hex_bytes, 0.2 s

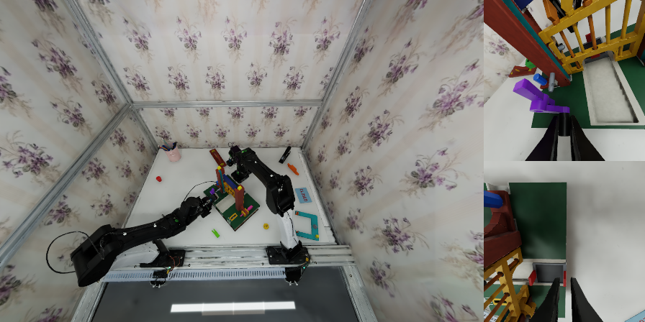R -10 763 495, -10 99 7, 74 2 67, 12. L -168 782 386, 46 49 74, 60 45 -66, 13. Camera 883, 0 76 65, 100 0 0

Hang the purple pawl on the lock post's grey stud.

8038027F87F97FD7FFDCF8157F281B800800800FFF
